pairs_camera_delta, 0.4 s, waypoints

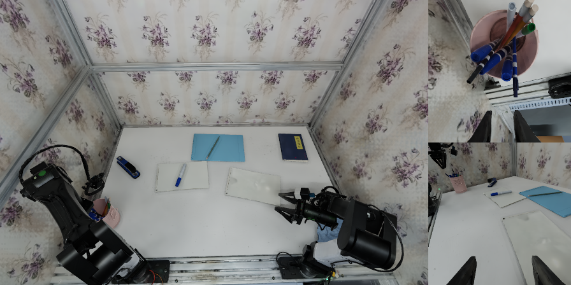R 261 237 814, -91 -23 36, 42 -62 66, 60. L -449 252 694, -16 66 74, 94 33 -10, 21. Camera 882, 2 -65 -76

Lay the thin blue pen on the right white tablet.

R: position x=+0 y=+0 z=+0 rotation rx=+0.1 ry=+0.0 rz=+0.0 grip=+1 | L: position x=+9 y=+18 z=+19 rotation rx=-1.7 ry=+1.7 rz=-1.5 grip=+1
